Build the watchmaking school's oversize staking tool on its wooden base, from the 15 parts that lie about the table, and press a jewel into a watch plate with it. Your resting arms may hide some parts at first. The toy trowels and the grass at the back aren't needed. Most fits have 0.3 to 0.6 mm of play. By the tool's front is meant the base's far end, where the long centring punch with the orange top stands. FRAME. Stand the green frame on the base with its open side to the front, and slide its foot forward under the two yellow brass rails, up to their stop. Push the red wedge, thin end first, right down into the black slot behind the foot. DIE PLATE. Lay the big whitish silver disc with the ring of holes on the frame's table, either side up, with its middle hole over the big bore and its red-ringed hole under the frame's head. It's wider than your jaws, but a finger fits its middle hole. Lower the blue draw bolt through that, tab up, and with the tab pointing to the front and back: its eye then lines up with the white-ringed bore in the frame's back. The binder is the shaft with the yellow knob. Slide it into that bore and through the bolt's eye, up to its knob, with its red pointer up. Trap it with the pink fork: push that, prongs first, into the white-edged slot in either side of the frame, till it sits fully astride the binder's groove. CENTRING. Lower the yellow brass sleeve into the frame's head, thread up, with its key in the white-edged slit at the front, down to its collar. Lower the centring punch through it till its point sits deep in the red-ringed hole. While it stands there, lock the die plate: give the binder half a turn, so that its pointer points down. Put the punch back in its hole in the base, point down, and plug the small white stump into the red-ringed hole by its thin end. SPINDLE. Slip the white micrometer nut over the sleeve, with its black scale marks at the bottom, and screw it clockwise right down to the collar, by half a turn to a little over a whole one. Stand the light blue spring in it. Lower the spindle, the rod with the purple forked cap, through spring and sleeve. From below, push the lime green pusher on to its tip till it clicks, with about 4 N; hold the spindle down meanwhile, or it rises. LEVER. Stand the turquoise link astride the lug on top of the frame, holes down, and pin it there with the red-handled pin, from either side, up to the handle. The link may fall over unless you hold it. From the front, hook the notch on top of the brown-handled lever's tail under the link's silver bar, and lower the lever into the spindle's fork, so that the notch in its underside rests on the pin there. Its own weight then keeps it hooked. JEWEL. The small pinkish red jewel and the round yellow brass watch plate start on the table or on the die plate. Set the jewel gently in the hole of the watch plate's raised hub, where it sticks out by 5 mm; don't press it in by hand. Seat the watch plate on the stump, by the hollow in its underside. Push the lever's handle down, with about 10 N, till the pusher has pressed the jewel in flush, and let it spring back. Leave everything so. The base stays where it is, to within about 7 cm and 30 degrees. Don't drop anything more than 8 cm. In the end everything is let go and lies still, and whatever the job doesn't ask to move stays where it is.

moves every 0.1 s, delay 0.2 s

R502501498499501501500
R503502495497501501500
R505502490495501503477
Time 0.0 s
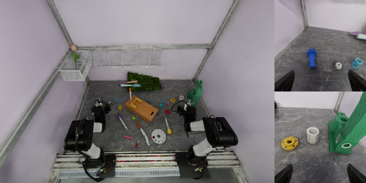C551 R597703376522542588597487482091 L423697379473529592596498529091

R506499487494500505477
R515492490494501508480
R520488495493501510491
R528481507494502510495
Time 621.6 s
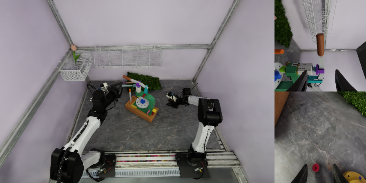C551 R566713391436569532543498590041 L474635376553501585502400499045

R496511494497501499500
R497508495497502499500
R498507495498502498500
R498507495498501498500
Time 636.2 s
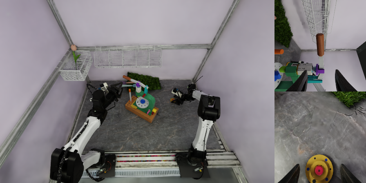C551 R580714401437572530544501590072 L474635376553500585502400499045

R499508499
R499508499
R499510496
R499511495
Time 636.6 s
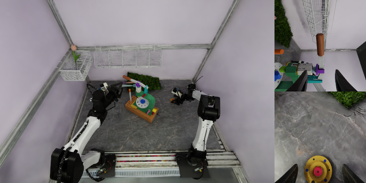C551 R580714402437571531545500589073 L474635376553500585502400499045

R499511494
R499509495
R499508496
R499508496
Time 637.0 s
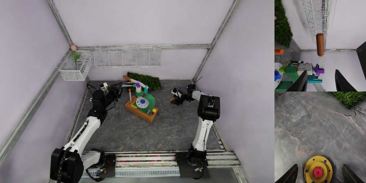C551 R580715401437571532545500589073 L474635376553500585502400499045

R499508495
R500507496
R500505498
R500503500
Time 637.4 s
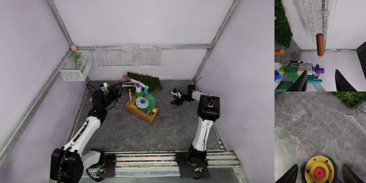C551 R579716400437572531545501589073 L474635376553500585502400499045

R500502499
R500503499
R500502499
hold
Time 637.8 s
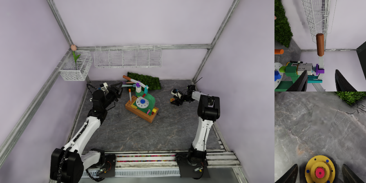C551 R580716400438572531545500589073 L474635376553500585502400499045

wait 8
R500501499500499500495
R500501499500499500495
R500501500500499500490
R500501500500499500490
R500501500500500500490
R500501501500500500490
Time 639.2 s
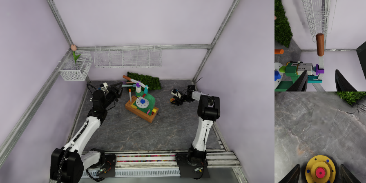C551 R579716400437572531545500589060 L474635376553500585502400499045

R500501501500500500490
R500501501500500500490
R500501501500500500490
R500501501500500500490
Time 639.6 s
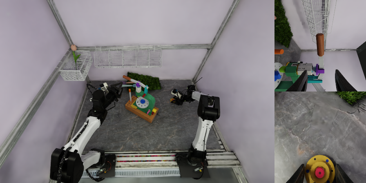C551 R579716400437572531545501589050 L474635376553500585502400499045

R500501501500500500495
R500501500500500500495
R500501500500500500495
R500501500500500500505
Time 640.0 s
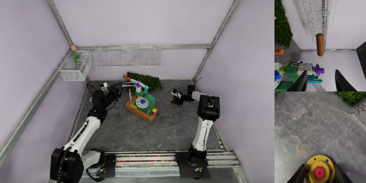C551 R580716401437572531545501589049 L474635376553500585502400499045

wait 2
R499494496499499501500
R498486492497498501500
R491477481498494500500
R483468470500490500500
R477464462503488500500
R472462458504486500500
